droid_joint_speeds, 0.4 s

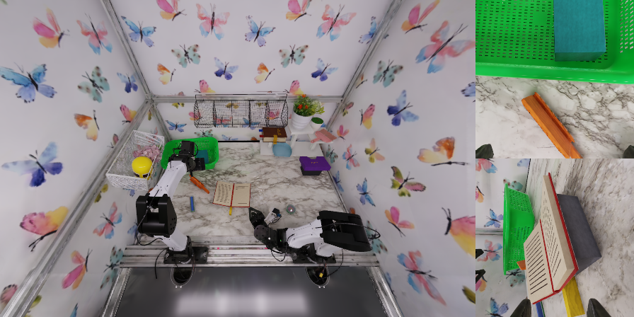R joints 81 90 22 35 52 106, 179 -18 86, 86 39 -34, -23 -29 -93, 40. L joints -2 93 79 -45 -7 -12, 405 306 179, 51 10 -85, 19 -98 0, 95. Camera -124 59 888, 64 0 -77, 0 -100 0

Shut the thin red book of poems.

[-0.21, 0.35, 0.14, 0.25, -0.17, -0.14, 0.59, 0.00, 0.00, 0.00, 0.00, 0.00, 0.00, 0.00]
